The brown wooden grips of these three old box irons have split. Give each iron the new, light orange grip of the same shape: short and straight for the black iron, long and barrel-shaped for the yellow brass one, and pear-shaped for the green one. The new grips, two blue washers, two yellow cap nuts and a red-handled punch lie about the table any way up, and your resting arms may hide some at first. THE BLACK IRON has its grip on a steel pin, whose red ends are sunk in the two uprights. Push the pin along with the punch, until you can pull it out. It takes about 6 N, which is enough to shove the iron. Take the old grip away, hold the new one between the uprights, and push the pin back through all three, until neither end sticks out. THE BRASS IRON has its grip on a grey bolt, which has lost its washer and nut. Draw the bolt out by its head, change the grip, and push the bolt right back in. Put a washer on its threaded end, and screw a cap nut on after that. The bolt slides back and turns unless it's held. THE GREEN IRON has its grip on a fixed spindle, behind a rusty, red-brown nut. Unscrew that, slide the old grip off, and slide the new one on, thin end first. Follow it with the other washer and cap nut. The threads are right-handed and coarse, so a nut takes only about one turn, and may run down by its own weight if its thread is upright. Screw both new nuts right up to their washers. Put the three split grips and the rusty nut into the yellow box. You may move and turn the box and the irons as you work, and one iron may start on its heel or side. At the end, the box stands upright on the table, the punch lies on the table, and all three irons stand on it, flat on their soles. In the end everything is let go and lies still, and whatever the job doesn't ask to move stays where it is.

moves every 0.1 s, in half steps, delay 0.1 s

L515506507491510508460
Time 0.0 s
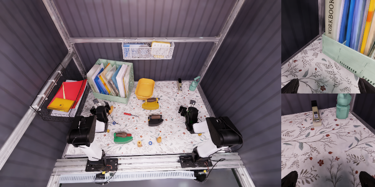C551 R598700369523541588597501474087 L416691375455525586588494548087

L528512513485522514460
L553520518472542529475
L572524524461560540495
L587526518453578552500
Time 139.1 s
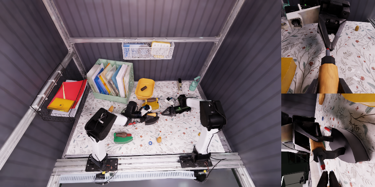C551 R544696353408535486530591530001 L524693350594530515517497401028

R502496501578466519500
R501498496576466519500
R501498498576466519500
R502498499575466521500
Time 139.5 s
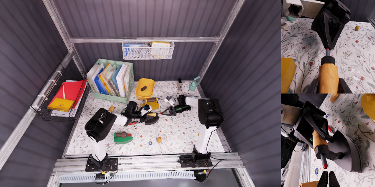C551 R544696354407534483515574566001 L524693350594530515516497401028

R502498499575466521500
R503498497573466520500
R499498496564468517500
R497498495554472514500
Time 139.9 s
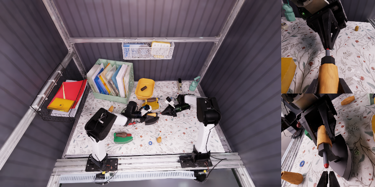C551 R544695355408533480496544589001 L524693350594530515516497401028

R498500493536480511500
R499502491519486506500
R500504494508492502500
R499504496
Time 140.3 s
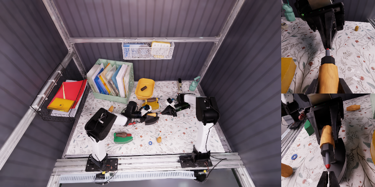C551 R544694355408532478486524596001 L524693350594530515516497401028

R499504496
R499504496494498500500
R499504496494498500500
R499504496
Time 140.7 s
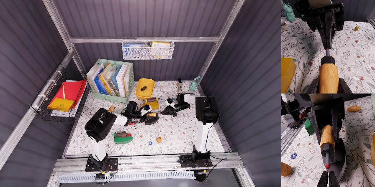C551 R544694355408532478485523596001 L524693350594530514516497401028

hold
hold
hold
hold
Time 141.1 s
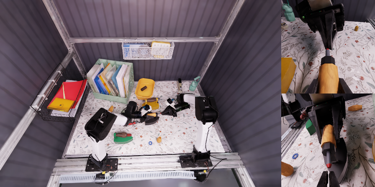C551 R544695355408531477484525596001 L524693350594530514516497401028

hold
R498502501
R495502503
R489502503
R482502503
R477502501
R475500501502502499500
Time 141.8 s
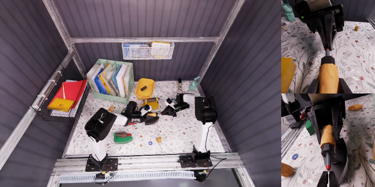C551 R543695355408532476484526595001 L524693350594530514516497401028

R474498496
R471494491
R476484495508500502500
R485478500509500505500
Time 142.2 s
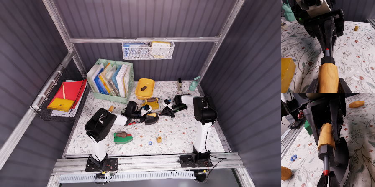C551 R540698354409533475485529595001 L524693350594530514516496401028

R487476500509500505500 L502500499
R487476500511500505500 L503502497
R485476500510500507500 L499504502
R484476499510500507500 L496506507
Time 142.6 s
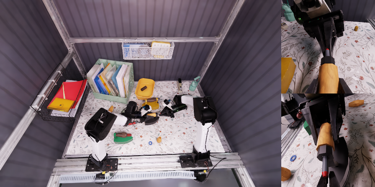C551 R539698354409533476485529595001 L524693350594530514516497401028

R484474499510500507500 L498502508
R484474497508500507500 L498500508
R484472497508500507500 L501496504
R482470497510500507500 L504494499
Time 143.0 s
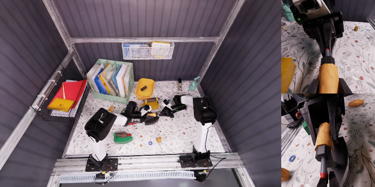C551 R539699354409534476485529595001 L524693350595529514516496401028

R482470497510500507500 L505494497
R482470497510500507500 L505496497
R482470497510498507500 L499500502
R480470498510498507500 L499504504
